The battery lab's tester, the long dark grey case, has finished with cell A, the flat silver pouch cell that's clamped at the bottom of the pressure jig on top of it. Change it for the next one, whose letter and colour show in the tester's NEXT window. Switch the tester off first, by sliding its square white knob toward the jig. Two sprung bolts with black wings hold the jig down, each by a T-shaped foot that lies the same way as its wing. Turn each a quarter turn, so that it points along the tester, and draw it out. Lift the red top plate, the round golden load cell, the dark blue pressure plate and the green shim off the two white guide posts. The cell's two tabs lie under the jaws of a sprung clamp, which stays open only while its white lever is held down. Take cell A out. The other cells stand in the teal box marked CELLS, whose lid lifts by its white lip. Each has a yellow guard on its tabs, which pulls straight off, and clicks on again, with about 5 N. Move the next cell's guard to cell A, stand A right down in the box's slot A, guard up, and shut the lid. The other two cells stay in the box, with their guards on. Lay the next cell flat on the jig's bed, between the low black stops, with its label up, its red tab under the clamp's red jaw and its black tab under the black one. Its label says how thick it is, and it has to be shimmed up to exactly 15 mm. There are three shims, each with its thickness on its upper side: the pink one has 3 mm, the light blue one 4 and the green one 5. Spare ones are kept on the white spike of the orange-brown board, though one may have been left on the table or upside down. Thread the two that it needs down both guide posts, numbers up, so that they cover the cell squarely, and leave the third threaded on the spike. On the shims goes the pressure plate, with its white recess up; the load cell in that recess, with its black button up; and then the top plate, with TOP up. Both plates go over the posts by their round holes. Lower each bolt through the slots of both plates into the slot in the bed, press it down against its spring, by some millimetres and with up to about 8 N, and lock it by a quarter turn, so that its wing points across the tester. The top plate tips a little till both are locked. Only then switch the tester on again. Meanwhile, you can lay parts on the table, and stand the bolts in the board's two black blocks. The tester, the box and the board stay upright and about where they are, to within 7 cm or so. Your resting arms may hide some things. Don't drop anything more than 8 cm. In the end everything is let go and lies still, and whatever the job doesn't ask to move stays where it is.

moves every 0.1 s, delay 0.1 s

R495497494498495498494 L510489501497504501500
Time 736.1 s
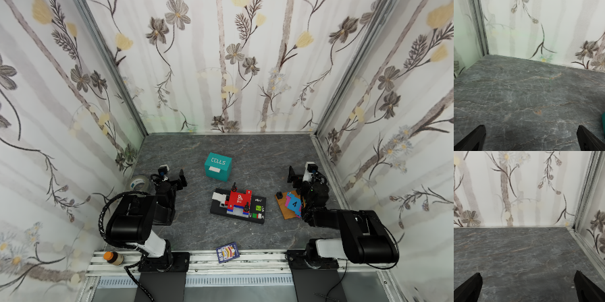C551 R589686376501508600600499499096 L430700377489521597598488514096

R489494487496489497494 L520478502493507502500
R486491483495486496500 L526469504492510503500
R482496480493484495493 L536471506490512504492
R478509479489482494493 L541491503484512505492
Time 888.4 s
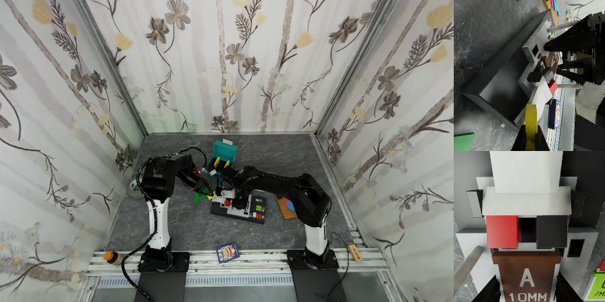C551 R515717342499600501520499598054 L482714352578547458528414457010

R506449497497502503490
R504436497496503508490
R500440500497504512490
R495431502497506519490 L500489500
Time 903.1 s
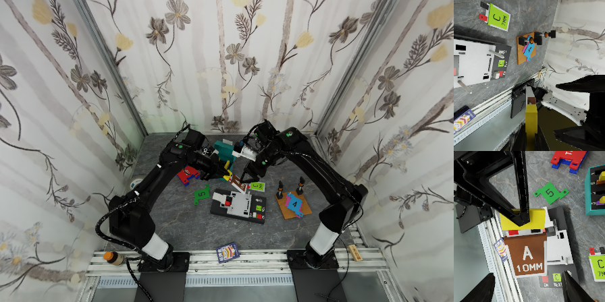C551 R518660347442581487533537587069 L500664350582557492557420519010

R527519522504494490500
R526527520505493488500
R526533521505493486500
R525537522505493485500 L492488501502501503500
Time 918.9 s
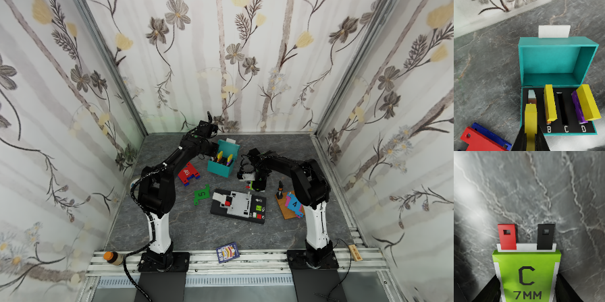C551 R542728371500600500519500598054 L481689404523584550592498461010

L492552480482500507500
L490551479482500508500
L490551478482500508500
L491551478482500508500
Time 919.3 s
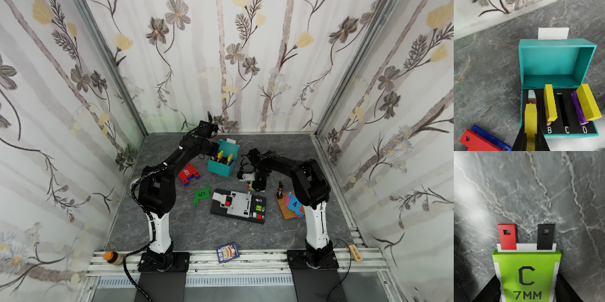C551 R542728371500600500519500598054 L481690405523583550592498461010

L500500500500500500500
hold
L500502499
L500503498
R499489501 L500498498
R498478502 L499492499
R495464499 L499489499
R491452496 L500486499
R489444492 L501483501
R493450493 L502484504
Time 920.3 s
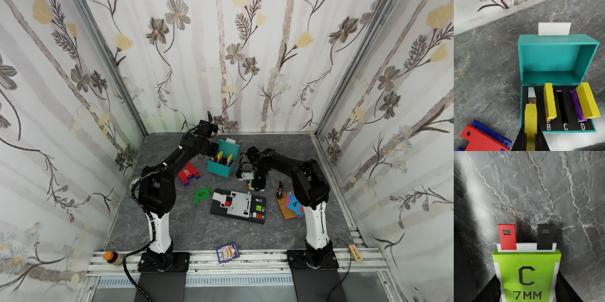C551 R540722369502600497517503598054 L480689403522585547592497461010

R491449490503502502500 L502485506
R489450485502503502500 L503488507503500499500
R484448480502503502500 L503490508504500499500
R486454484503503502500 L503490509504500499500
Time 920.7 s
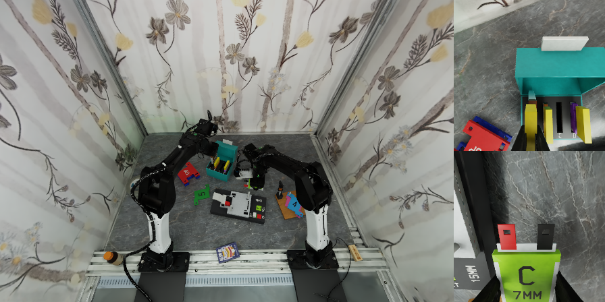C551 R536712365502600497517503599054 L480688402522586546592497461010

R485456482503504503500 L503490509504500499500
R485458479503504502500 L503490509504500499500
R481456474503504503500 L503491508504500499500
R484460480503503503500 L502492506503500499500
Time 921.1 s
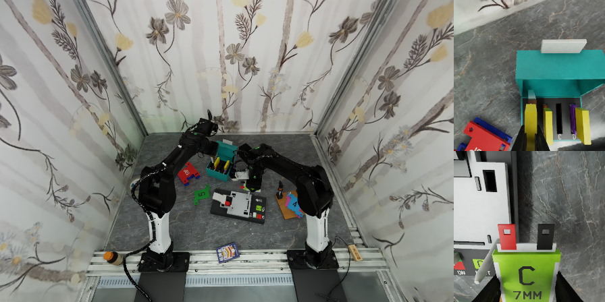C551 R531705359504600498517502599054 L480687403522586547592497461010

R481464475502504505500 L501492505503500499500
R476469468501503505500 L501493504
R475472465501504504500 L501496503
R483474476502504504500 L501497502
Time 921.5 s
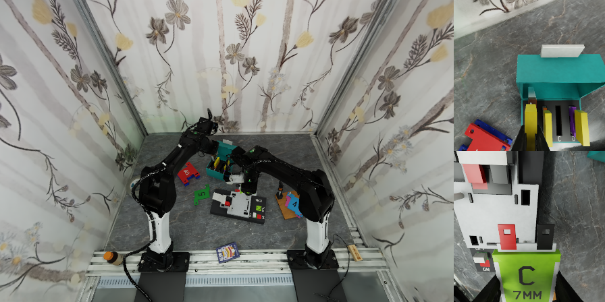C551 R524700351503600497517502599054 L481686404523585548592497461010

R488487483503505504500 L501497502
R492498490503506504500 L501498502
R493505491503505503500 L500498502
R492506493504504504500
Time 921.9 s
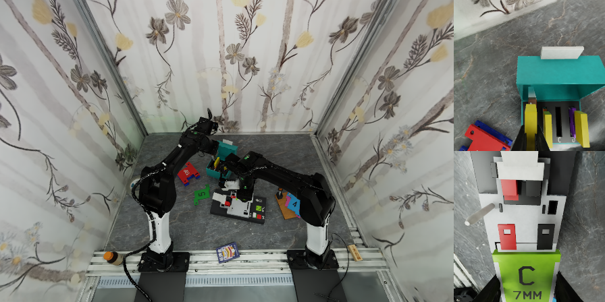C551 R521702343504600495518504598054 L481686404523584549592497461010

R491500497504503505500
R494498502504503505500
R495496505505503505500
R496497505504503505500
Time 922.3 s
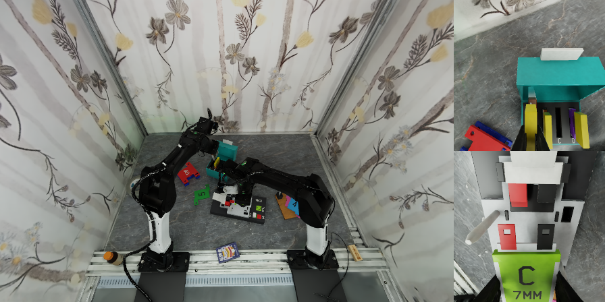C551 R519706341503600496519503598054 L481686405523584549592497461010

R498498504504502504500
R497497504504502504500
R497497504503502504500
R497497504503502504500
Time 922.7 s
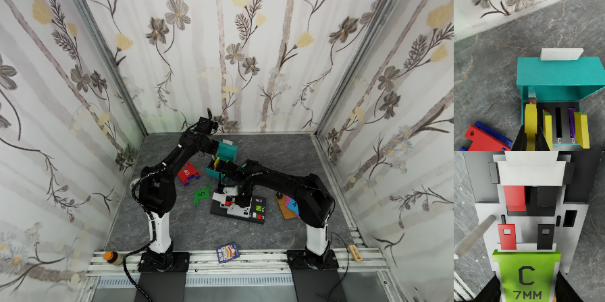C551 R519709341503600496520503598054 L481686405523584549592497461010

R497495504503502504500
R498494503503501503500
R498491503503501503500
R498491503503501503500
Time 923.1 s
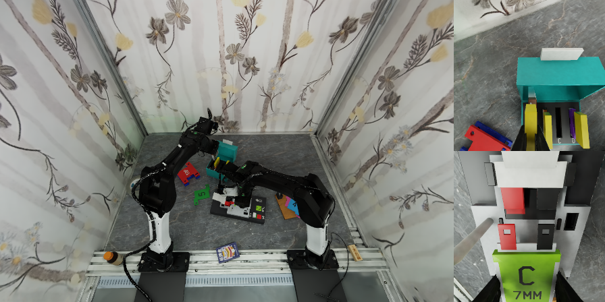C551 R519710341502600497520503598054 L481686405523584549592497461010

R498491503503501503500
R499491503503502503500
R499490503502502503500
R499491502502501502500
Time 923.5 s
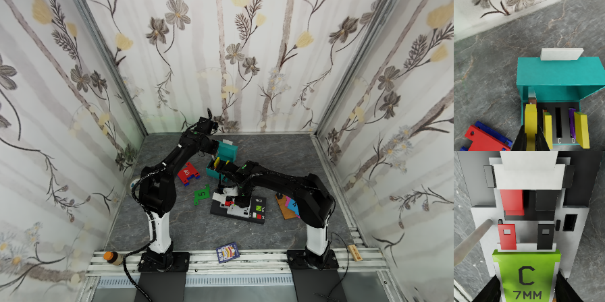C551 R518709341501600498520502598054 L481686405523584549592497461010

R499493502
R500497502
R500498502
R500498502
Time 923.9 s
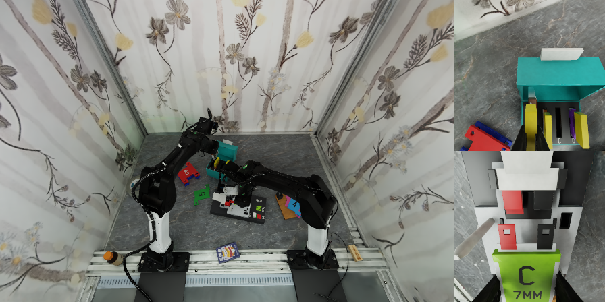C551 R518708342500600499521501598054 L481686405523584549592497461010

R500498502
R500498501
hold
hold
R499498501
R499498501
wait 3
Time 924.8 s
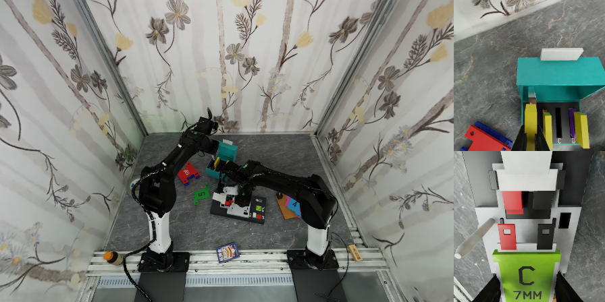C551 R518708342500600499521501598054 L481686405523584549592497461010

hold
L499495496498500501500
L497490493496500502500
L495491488493499503500
L492498484491499504500
L491509481488499505500
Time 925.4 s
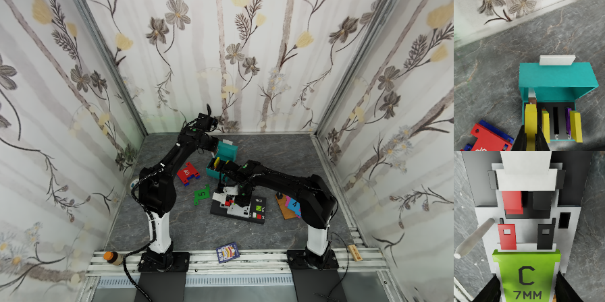C551 R518708342500600499521501598054 L481679404523584549592497461010

L490513480487499506500
L492512483489499505500
L494516487491499505500
L494522489491499505500
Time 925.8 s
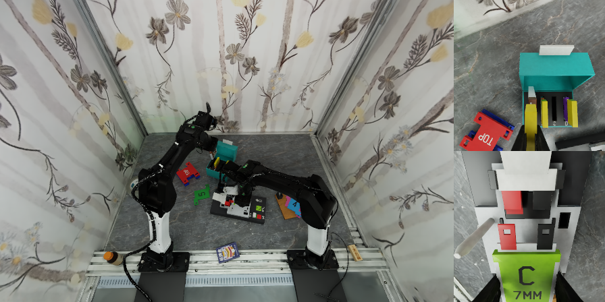C551 R518708342500600499521501598054 L479678401521587545592497462010

L495523491492499504500
L496522493493499504500
L496521494494499503500
L496520494494499503500
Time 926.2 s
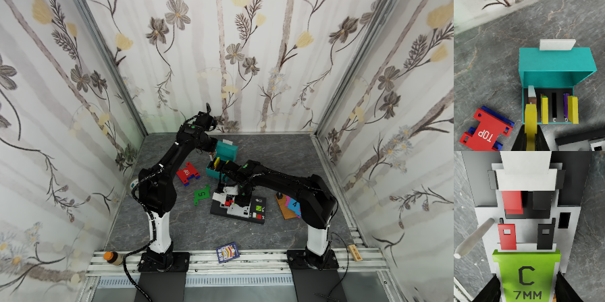C551 R518708342500600499521501598054 L479679400520588543592497462010

L496520494494499503500
L496520494494499504500
L496520494494499504500
L496519494494499503500
L497515494495499502500
L499508496497500501500
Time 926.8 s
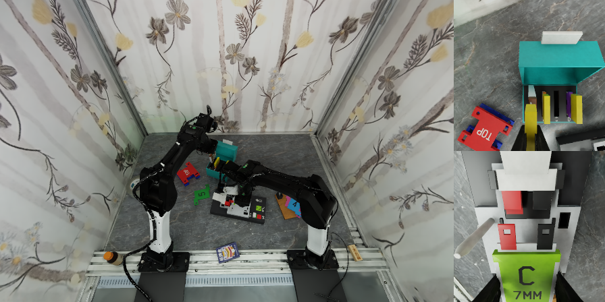C551 R518708342500600499521501598054 L478684399518590539593497463010

L500501498
hold
L501498500
L501498500
hold
L501498500
L501498500
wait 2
L500498500
L501499501495501502500
L501500502490501504500
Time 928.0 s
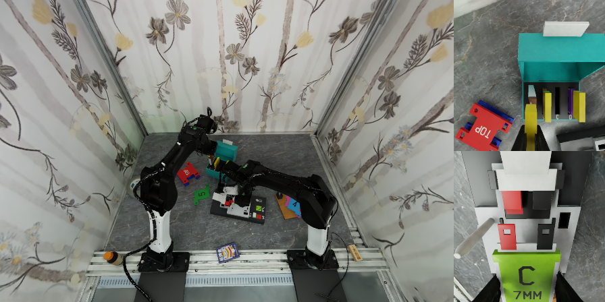C551 R518708342500600499521501598054 L478684398517591537593497463010

L501500502491501504500
L499504496493501503500
L496506489494501503500
L498503493496501502500
